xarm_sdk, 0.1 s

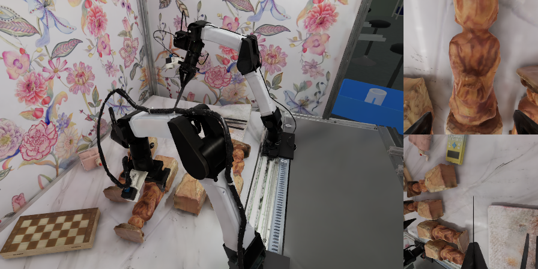R 423 -295 234, 20 47 -86, -6 -87 -49, 2. L 355 168 90, -2 0 -100, 100 9 -2, 95. Camera 11 595 675, 28 -75 -59, -94 -34 -1
right.set_servo_cartesian([423.0, -295.4, 234.3, -150.4, -8.4, -8.9])
right.set_gripper_position(14)
left.set_servo_cartesian([355.4, 167.5, 89.6, -178.8, -0.1, 95.0])
left.set_gripper_position(845)

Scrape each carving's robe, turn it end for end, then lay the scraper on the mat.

right.set_servo_cartesian([422.9, -295.4, 234.2, -150.4, -8.4, -8.9])
right.set_gripper_position(0)
left.set_servo_cartesian([358.7, 163.3, 65.0, -179.1, 0.0, 94.3])
left.set_gripper_position(850)
